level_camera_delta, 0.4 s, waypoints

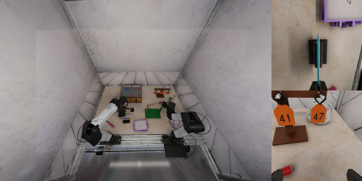R 394 807 503, 25 37 89, 97 -8 -24, 88. L -115 754 315, 21 98 -2, 8 -4 -100, 2. Camera 902, 0 76 65, 100 0 0

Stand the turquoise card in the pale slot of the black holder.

L499510499498500501498
